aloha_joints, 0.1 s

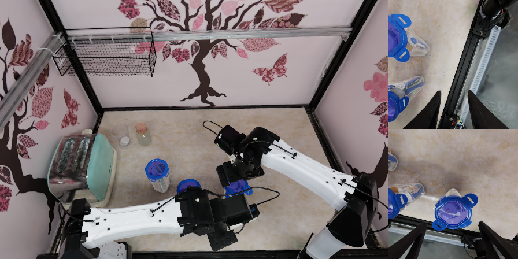R joints 47 94 90 -77 5 30, 232 -80 189, 15 4 -99, 28 -96 0, 91. L joints -80 87 79 -64 -2 -7, 62 -23 188, 10 -31 -95, -96 -29 0, 47. Camera -125 51 882, 64 1 -77, -1 -100 -2
[-1.394, 1.514, 1.384, -1.112, -0.032, -0.122, 0.51, 0.814, 1.644, 1.565, -1.352, 0.084, 0.515, 0.99]

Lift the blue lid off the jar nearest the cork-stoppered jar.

[-1.394, 1.514, 1.384, -1.112, -0.032, -0.122, 0.51, 0.816, 1.633, 1.477, -1.261, 0.086, 0.526, 1.00]
